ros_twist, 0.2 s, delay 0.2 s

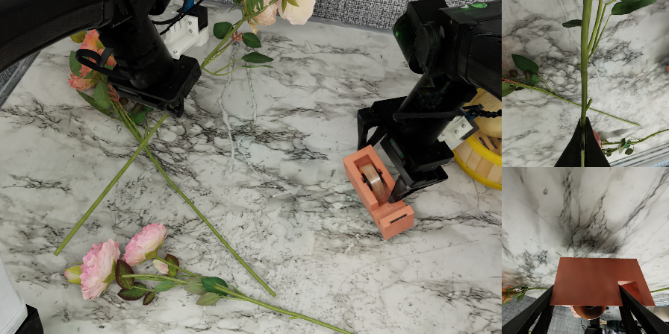R 371 -57 87, -9 27 -96, -77 -63 -10, 78. L 371 230 131, 20 -16 -97, -23 -97 12, 2. Camera -116 -6 711, 58 15 -80, 26 -97 0

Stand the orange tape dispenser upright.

right_twist: {linear: {x: 0.001, y: -0.001, z: -0.031}, angular: {x: 0.05, y: 0.05, z: -0.05}}
right_gripper: {position: 0.036}
left_twist: {linear: {x: 0.000, y: 0.000, z: 0.000}, angular: {x: 0.00, y: 0.00, z: 0.00}}
left_gripper: {position: 0.000}
